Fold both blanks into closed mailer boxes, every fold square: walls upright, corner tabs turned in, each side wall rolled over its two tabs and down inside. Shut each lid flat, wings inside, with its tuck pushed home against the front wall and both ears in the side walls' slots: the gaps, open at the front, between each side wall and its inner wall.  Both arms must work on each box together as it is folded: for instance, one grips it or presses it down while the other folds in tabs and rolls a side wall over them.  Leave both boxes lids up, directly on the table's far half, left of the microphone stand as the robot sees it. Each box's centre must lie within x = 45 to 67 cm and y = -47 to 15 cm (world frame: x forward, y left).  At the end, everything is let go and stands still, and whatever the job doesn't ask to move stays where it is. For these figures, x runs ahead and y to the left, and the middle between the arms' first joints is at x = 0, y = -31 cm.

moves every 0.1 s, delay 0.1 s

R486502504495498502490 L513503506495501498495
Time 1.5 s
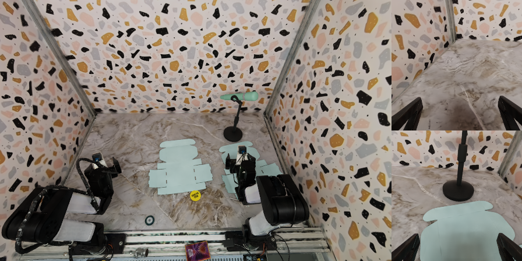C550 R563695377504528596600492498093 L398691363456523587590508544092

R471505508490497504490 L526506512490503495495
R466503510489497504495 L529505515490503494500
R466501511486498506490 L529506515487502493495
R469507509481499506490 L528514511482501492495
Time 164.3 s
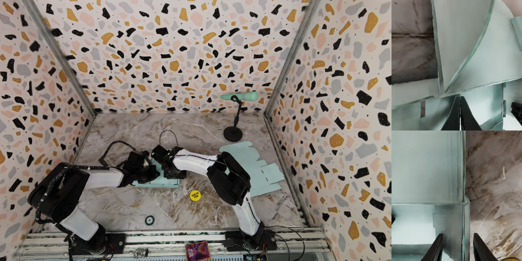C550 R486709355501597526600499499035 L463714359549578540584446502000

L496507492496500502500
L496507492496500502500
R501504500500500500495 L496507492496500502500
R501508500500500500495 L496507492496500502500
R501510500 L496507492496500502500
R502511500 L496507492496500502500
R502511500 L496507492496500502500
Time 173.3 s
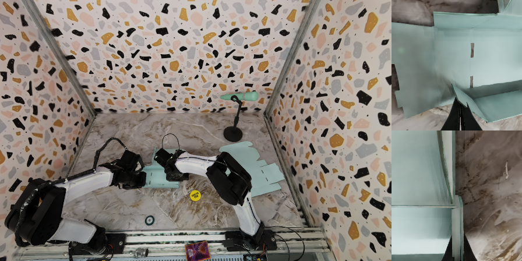C550 R488714354501596527600499500005 L447711345525594523597474500000

L508505509
L508504507
L508505505
L505505503
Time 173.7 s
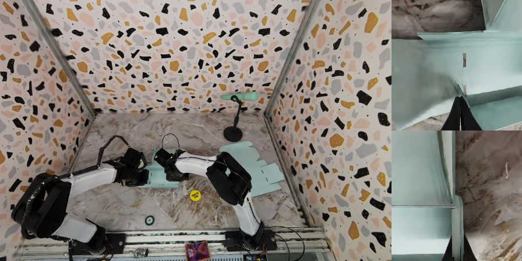C550 R488714354501596527600499500005 L450711348526594523596473499000

L501505502
L499505501
L498505501
L486497508
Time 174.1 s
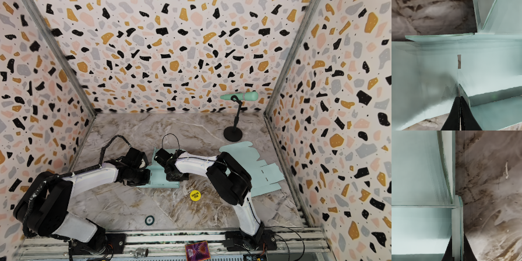C550 R488714354501596527600499500005 L451711348526594523596473499000

L474489514
L473474523
L479464525
L491474528496503501500
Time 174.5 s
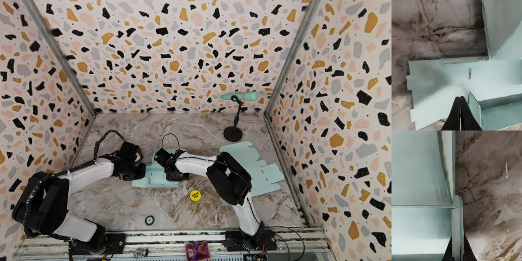C550 R488714354501596527600499500005 L445702357525593528596473503000

L495493529494503501500
L495512526492503501500
L495516527492502501500
L496511532495502501500
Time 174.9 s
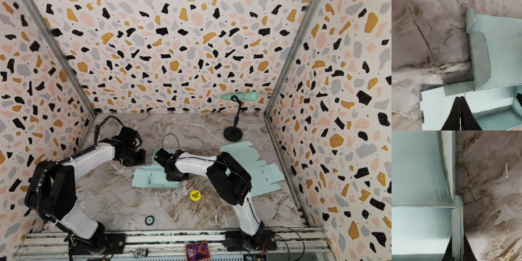C550 R488714354501596527600499500005 L445700369525594525596474502000

L497506534497502500500
L499520517498502500500
L501536499497502500500
L501538489496501500500
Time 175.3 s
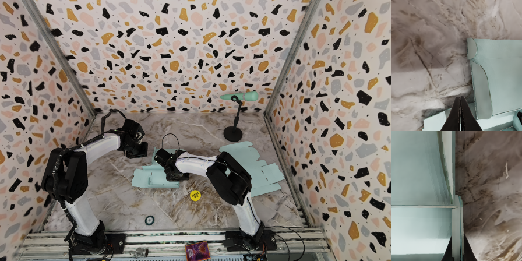C550 R488714354501596527600499500005 L445703379525593526596473501000

L503536485496501500500
L505530484
L505517482
L502506481
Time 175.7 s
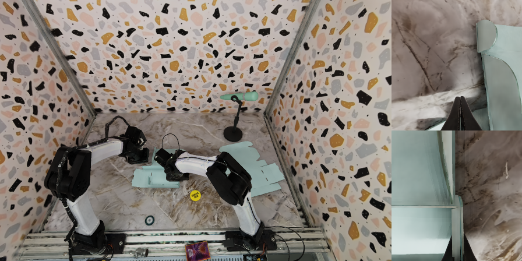C550 R488714354501596527600499500005 L446712374525594522597474500000

L496498478
L492493473
L495496474
L499500479
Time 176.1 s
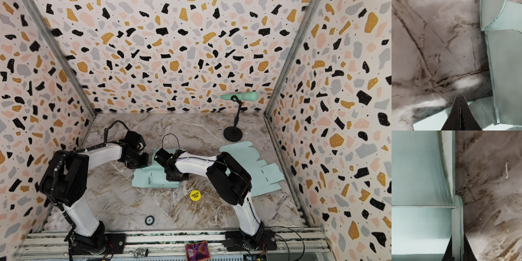C550 R488714354501596527600499500005 L445710368525594522597474500000

L504505483
L507507481
L509506482
L509504485
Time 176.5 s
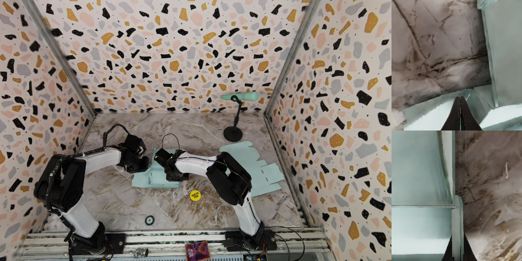C550 R488714354501596527600499500005 L448712363526594521596473500000

L509503489
L508503491
L503502494
L498502495
